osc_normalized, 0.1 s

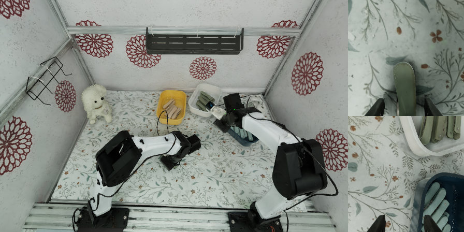R 412 -203 123, 52 12 -84, 68 -66 33, 46. L 246 51 18, 20 27 -94, 77 -64 -2, 45. Camera -102 6 792, 63 3 -77, 3 -100 -1

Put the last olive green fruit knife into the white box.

[-0.054, 0.071, -0.023, 0.020, 0.022, 0.008, 0.04, 0.022, 0.043, 0.039, -0.023, -0.016, -0.037, 0.03]
